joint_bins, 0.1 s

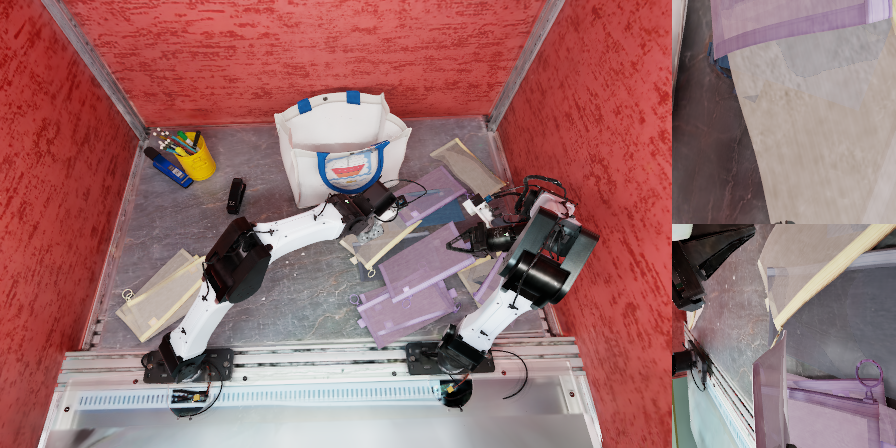R joints -36 105 66 -87 -49 -56, 241 -326 128, 11 83 -55, 10 -56 -82, 2. L joints -56 133 108 -37 -13 17, 349 -135 64, 44 -24 -86, -85 -41 -33, 2. Camera -115 -40 934, 47 -1 -88, -3 -100 -1

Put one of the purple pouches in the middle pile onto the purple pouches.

119 129 112 127 133 114 0 128 123 128 132 127 129 4
